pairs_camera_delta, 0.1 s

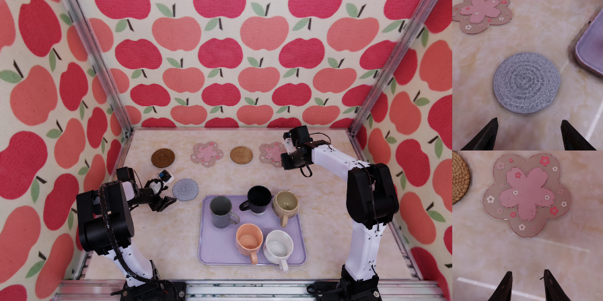R 261 56 1002, -10 24 97, 98 -16 14, 35. L -226 173 941, 61 8 79, 60 60 -53, 68. Camera 882, 0 -64 -77

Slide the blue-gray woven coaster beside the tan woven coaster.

R: position x=+0 y=+0 z=+0 grip=-1 | L: position x=-1 y=+3 z=+9 rotation rx=+0.5 ry=-0.4 rz=+0.4 grip=-1
